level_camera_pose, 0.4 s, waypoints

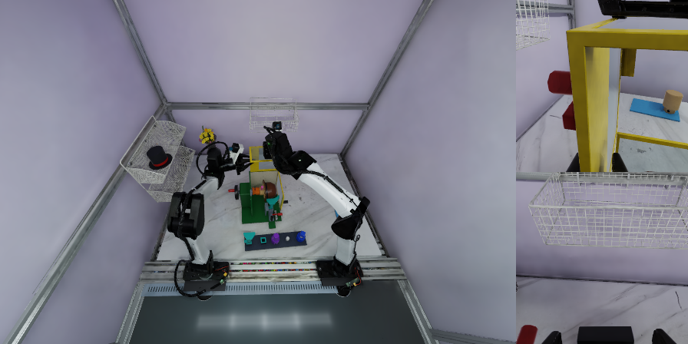R 75 507 569, -7 37 93, 100 -2 8, 55. L -23 601 557, 96 0 29, 29 -3 -96, 17. Camera 892, 1 78 62, 100 -1 0
R519627392493537593600498508055 L494650389596500529529497404017

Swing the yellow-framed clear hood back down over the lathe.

R518625393491535593600501509022 L494650389596500529529497404016
